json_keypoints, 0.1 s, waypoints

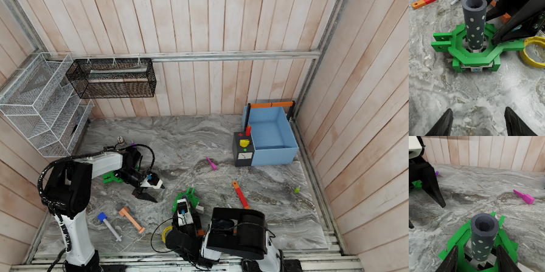R 221 0 57, 95 18 -25, 19 -98 2, 47. L 284 109 47, -29 -71 -64, -93 38 0, 61. Camera -115 -96 903, 63 1 -78, -2 -100 -3
{"right": {"points": [106.7, -22.1, 86.9, 214.6, 32.4, 56.8, 227.4, -33.0, 58.1]}, "left": {"points": [318.6, 194.6, 123.6, 246.7, 124.4, 46.6, 321.3, 94.0, 46.8]}}

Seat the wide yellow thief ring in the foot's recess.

{"right": {"points": [93.6, -28.2, 95.3, 202.5, 24.7, 65.8, 214.0, -41.3, 66.1]}, "left": {"points": [319.1, 194.9, 124.0, 247.2, 125.2, 46.7, 321.5, 94.8, 46.7]}}
